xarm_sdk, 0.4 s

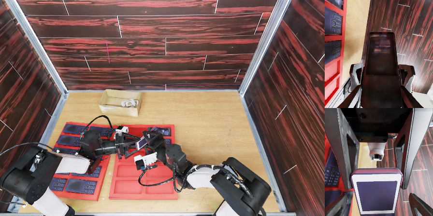R 293 -2 162, 69 71 -12, 19 -1 98, 88. L 276 35 164, 16 -99 -4, 22 -1 98, 53. Camera -109 -79 879, 63 1 -77, 0 -100 -1
right.set_servo_cartesian([292.6, -2.0, 162.4, 97.1, -8.2, 135.0])
right.set_gripper_position(840)
left.set_servo_cartesian([276.4, 34.5, 164.2, 92.6, 12.2, 9.9])
left.set_gripper_position(511)

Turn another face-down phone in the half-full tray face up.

right.set_servo_cartesian([291.6, -3.0, 161.3, 97.9, -8.2, 134.9])
right.set_gripper_position(270)
left.set_servo_cartesian([276.3, 34.5, 164.5, 92.5, 12.0, 9.9])
left.set_gripper_position(118)
